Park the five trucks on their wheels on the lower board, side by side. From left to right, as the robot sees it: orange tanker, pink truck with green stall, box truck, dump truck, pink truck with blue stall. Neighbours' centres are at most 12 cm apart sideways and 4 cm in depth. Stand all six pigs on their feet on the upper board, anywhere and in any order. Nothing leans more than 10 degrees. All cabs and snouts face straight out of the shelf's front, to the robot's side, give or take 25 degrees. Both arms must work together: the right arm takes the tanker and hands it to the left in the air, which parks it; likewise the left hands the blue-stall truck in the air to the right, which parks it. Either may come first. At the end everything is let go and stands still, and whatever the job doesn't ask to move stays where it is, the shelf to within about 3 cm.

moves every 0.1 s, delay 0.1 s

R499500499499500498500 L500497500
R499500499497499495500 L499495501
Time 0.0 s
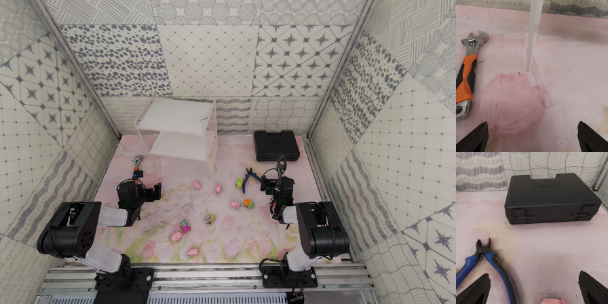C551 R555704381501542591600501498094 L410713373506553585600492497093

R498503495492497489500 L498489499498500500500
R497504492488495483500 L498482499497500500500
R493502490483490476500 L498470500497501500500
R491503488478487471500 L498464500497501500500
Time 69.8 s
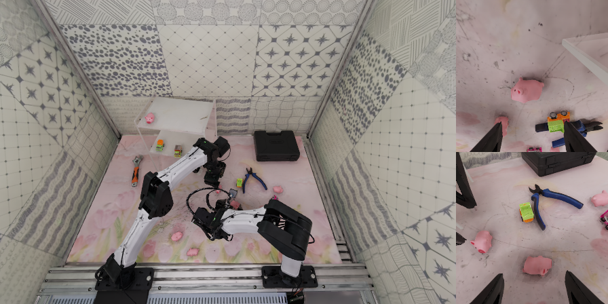C551 R506706349529554579593504464065 L491707375517599501530494595064

R505504499499501497500 L493512491493498503500
R504504499 L492512491493498504500
R503504499 L492512491493499504500
R502504500 L492512491493499504500
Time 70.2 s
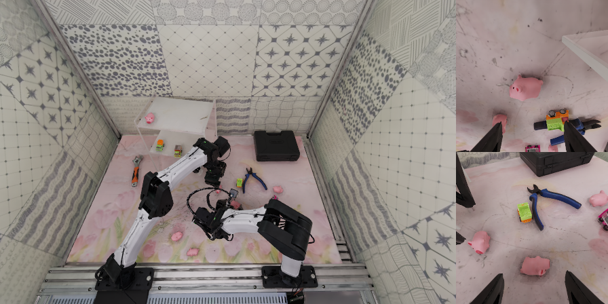C551 R507707348530554579593503463065 L492707375518598500529494596064

R501503500 L493510493494499504500
L495505496497499502500
L498499499
L500496500
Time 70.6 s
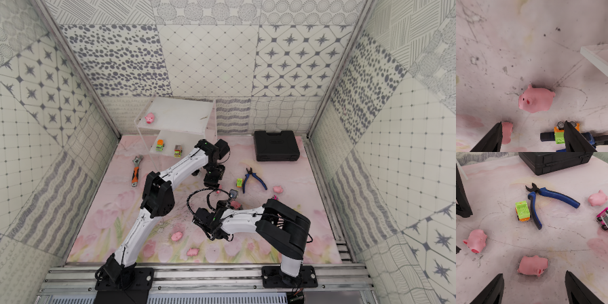C551 R508708348531554578593501463065 L490711373515599494528501596065

L500496500
L500496500
L500496500
L501495501
L502494502
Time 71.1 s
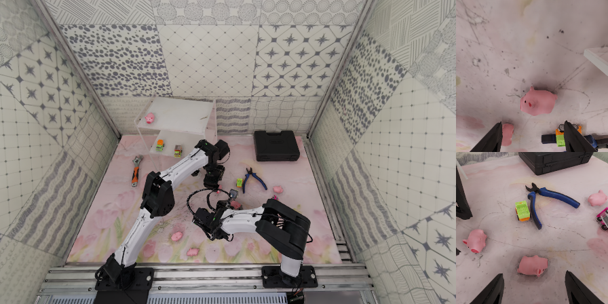C551 R508708348531554578593501463065 L489712373514599493528503596065

L502492503
L502492503
L502493503
L502494502
L501495502
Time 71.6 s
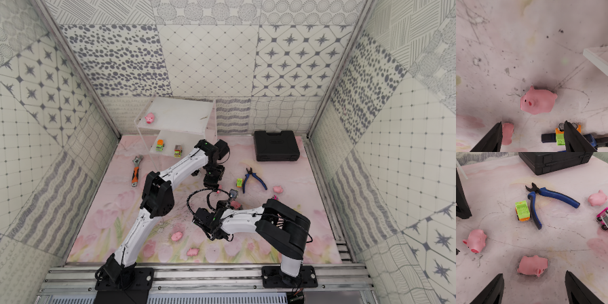C551 R508708348531554578593501463065 L490711373514599494528502596065

L501498501
hold
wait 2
R498506507501500501500 L502503502501501499500
R497514513502499501500 L505505504502501497500
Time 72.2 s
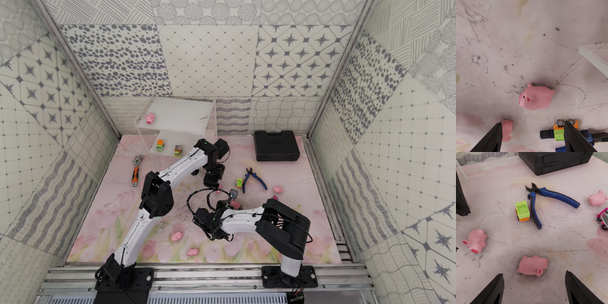C551 R508708348531554578593501463065 L490710373515599495528500596065

R497527520503499502500 L507514506503502496500
R498536524504498503500 L508523507504502495500
R501535518502498501500 L507529505503502496500
R502529513501498501500 L505532504502502496500
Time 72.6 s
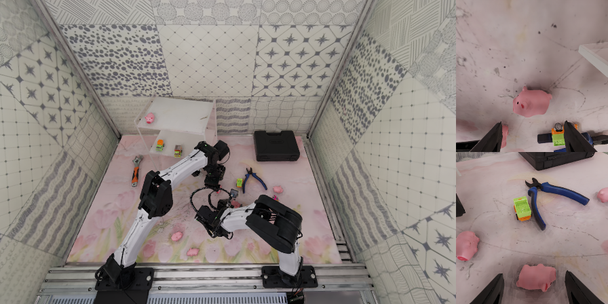C551 R509717354532553578592501461066 L491715374518598497528498596065

R500515506500498500500 L503526502501502498500
R501508501499498499500 L500522499499502499500
R501503499 L499513498
R502502498 L497510496498502501500
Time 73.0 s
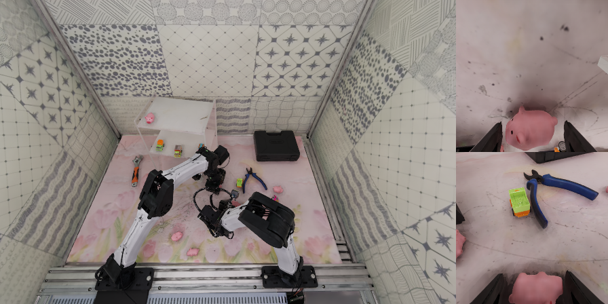C551 R510722356532553579592500462066 L492722374519598498528497596065

R502501498 L497508496498502502500
R502500498499500500500 L497506497498502501500
R502500498499500500484 L497505498
R502499498499500501484 L497505498
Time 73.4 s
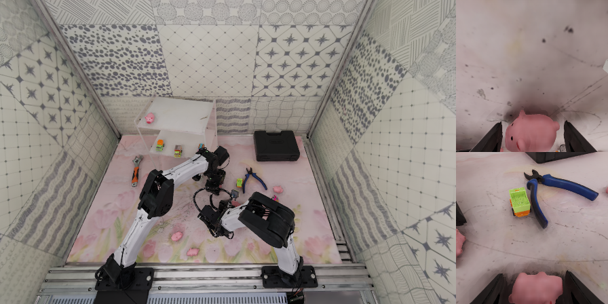C551 R510722356532553579593500462062 L492722374519598497528497596065

R501499499499500501474 L497505498498502502485
R500499499500500501483 L498505498498501502485
R500498499500500502491 L498505498499501501475
R500498499500500502494 L498508497498500502483
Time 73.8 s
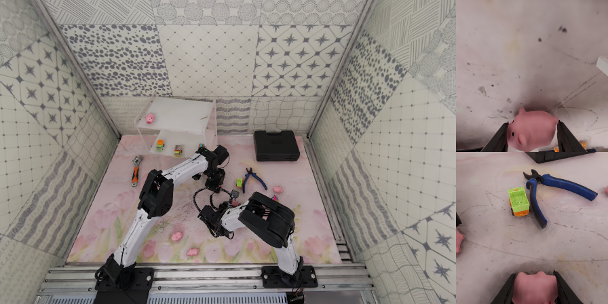C551 R510722355533553578593499462040 L492721374519598497528497596047

R500498499500500502494 L498509497498500502491
R500498499500500501494 L498509497
R500498499500500501504 L499503498
L499497498
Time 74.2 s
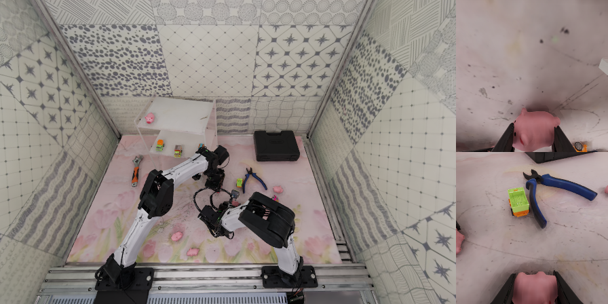C551 R510722355533553578592499462040 L491722374519598497529498596037

R500498499 L497487497498500502506
R500498500 L496479495497500502500
R499491500 L491465490500503507500
R499484500 L485456485503505511500
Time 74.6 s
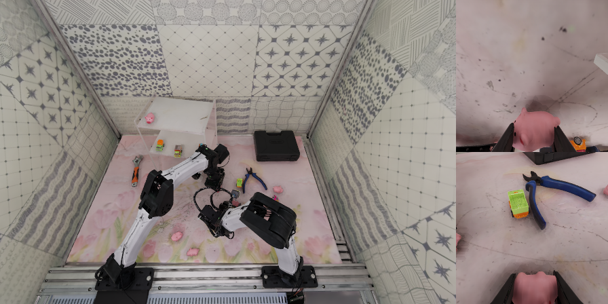C551 R510721355533553579592500462040 L491718374518598495529499596037

R499475500498499499500 L468451481511512522500
R499468500 L452445480519517529500
R498473496489503508500 L445439492527517527500
R498481491479507518500 L441439509533515522500
